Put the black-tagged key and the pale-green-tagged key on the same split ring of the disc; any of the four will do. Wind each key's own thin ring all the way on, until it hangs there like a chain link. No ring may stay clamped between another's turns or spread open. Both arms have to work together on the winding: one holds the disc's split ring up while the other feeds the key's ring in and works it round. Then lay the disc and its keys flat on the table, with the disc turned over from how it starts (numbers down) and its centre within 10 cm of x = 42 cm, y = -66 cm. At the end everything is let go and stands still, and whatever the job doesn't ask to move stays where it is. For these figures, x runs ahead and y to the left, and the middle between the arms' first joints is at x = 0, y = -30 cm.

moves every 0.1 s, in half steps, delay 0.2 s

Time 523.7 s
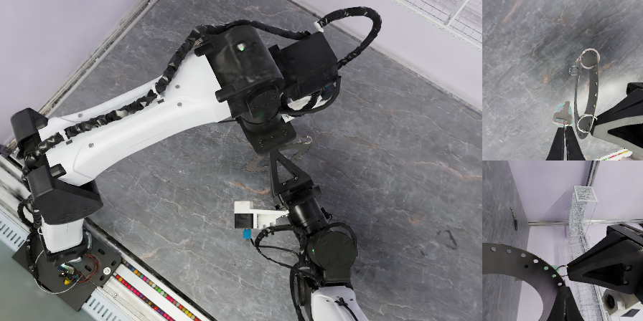C574 R515652295456490589505401491002 L512649302514599507544500410001

R500500500494500509499 L504500495498500507499
R500500500494498512499 L502502493495500511499
R501498502493498515499 L499504491492500513499
R501498502492498516499 L492504489492500516499
R500498500492498516499 L491504487490500517499
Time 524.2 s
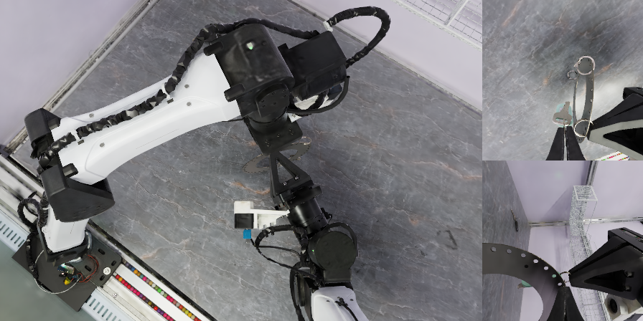C574 R515652295456490589509401493002 L514648302513599506543500410001

R500498500494498512499 L488504487492500513499
R500498500496500508499 L482504486492500513499
L478502487492500513499
L479500488494500512499
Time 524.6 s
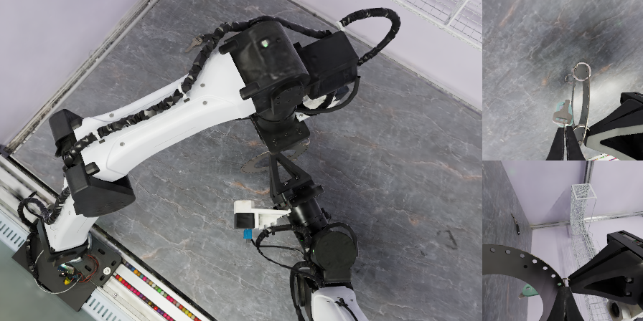C574 R515652295456490589515401496002 L516649302510599505543500410001

L482500489493500510499
L482500489494500509499
L483500490495500511499
L481500491495500511499
